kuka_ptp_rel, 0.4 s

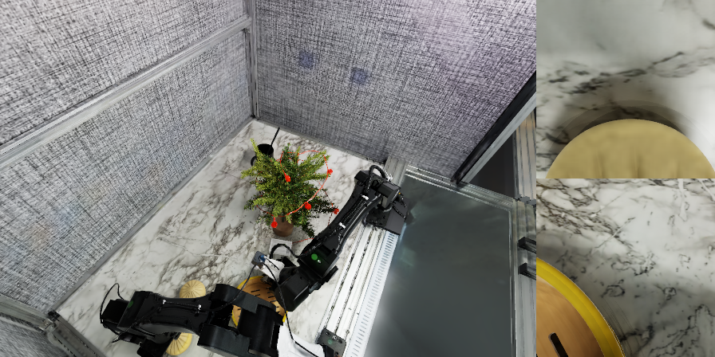R joints 75 136 109 -41 41 59, 240 180 60, 69 11 -71, 15 -99 -1, 9. L joints 19 123 93 -60 0 15, 380 436 36, -1 0 -100, 6 -100 0, 86. Camera 82 435 864, 33 -57 -75, -87 -50 0

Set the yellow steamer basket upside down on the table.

R: PTP_REL {A1 0.02, A2 -0.29, A3 -0.21, A4 0.61, A5 0.01, A6 0.02}
R: GRIP(0.0)
L: PTP_REL {A1 0.14, A2 -3.39, A3 5.84, A4 -7.83, A5 0.29, A6 -1.08}
L: GRIP(86.3)
